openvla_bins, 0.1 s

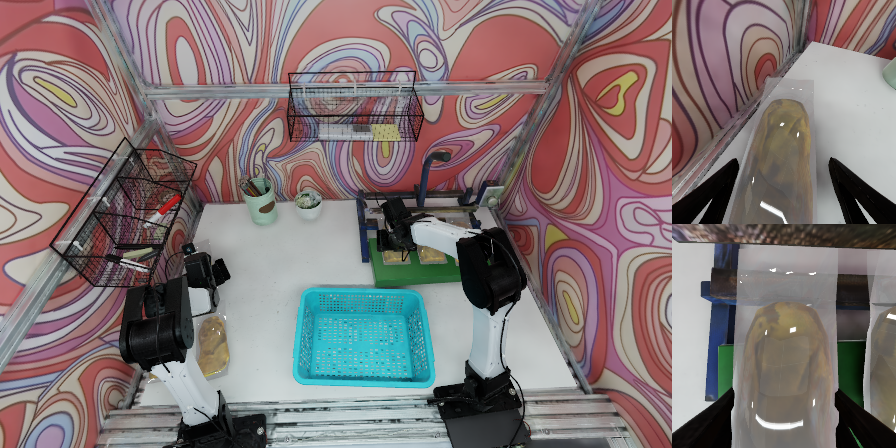R 184 64 1025, 0 21 98, 100 -3 0, 72. L -413 148 979, -42 -16 89, 86 -39 33, 92. Camera 880, -1 -66 -75

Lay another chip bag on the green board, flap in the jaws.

128 128 128 128 128 128 88 128 128 128 128 128 128 255
